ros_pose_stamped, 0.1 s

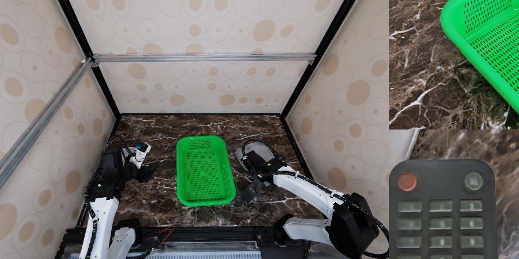R 232 -279 110, 38 -44 -82, -76 -65 -1, 72. L 247 245 225, 69 -45 -57, -56 -83 -1, 74. Camera -129 65 881, 65 -1 -76, -1 -100 1
right_pose: {position: {x: 0.2320, y: -0.2795, z: 0.1104}, orientation: {x: 0.866, y: -0.397, z: 0.277, w: 0.124}}
right_gripper: {position: 0.0718}
left_pose: {position: {x: 0.2472, y: 0.2451, z: 0.2254}, orientation: {x: 0.846, y: -0.261, z: 0.447, w: 0.130}}
left_gripper: {position: 0.0743}

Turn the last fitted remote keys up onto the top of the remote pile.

right_pose: {position: {x: 0.2326, y: -0.2780, z: 0.1160}, orientation: {x: 0.867, y: -0.397, z: 0.276, w: 0.123}}
right_gripper: {position: 0.0720}
left_pose: {position: {x: 0.2472, y: 0.2451, z: 0.2253}, orientation: {x: 0.845, y: -0.262, z: 0.447, w: 0.130}}
left_gripper: {position: 0.0755}
